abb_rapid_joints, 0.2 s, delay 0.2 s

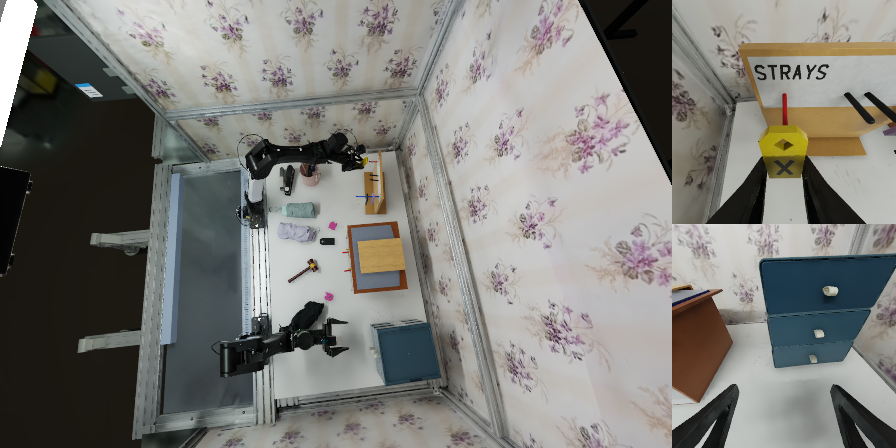R joints 1 90 13 65 6 3, 368 -310 124, 98 -8 -20, -9 -100 -3, 89. L joints 19 112 77 -2 21 14, 529 423 156, 84 -10 -54, -11 -99 1, 33. Camera 352 -168 1279, 3 27 -96, 99 -11 0
T_ROB_R: MoveAbsJ [0.8,89.9,13.1,64.7,5.8,3.3], vmax, fine, tool0;
T_ROB_R: g_MoveTo 89.2;
T_ROB_L: MoveAbsJ [19.0,111.6,77.5,-1.5,21.2,14.3], vmax, fine, tool0;
T_ROB_L: g_MoveTo 33.2;

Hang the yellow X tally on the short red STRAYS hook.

T_ROB_L: MoveAbsJ [18.5,112.5,78.3,-1.5,20.6,14.2], vmax, fine, tool0;
T_ROB_L: g_MoveTo 22.3;
